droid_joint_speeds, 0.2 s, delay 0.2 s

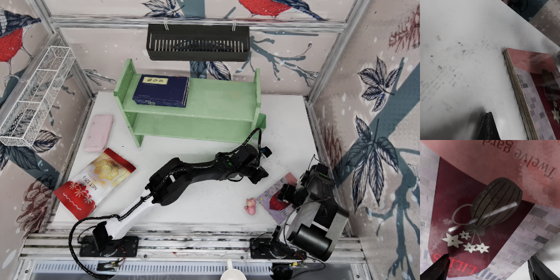R joints -31 75 34 -49 -10 -2, 163 -370 20, 6 15 -99, -49 -86 -17, 81. L joints -59 150 115 -2 21 -14, 295 -295 14, 8 -81 -58, -84 -37 40, 0. Camera -163 -42 978, 55 -1 -84, 1 -100 2

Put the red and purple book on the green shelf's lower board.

[0.19, 0.45, 0.35, -0.25, -0.05, 0.10, 0.10, 0.00, -0.01, -0.01, 0.02, 0.00, 0.00, 1.00]
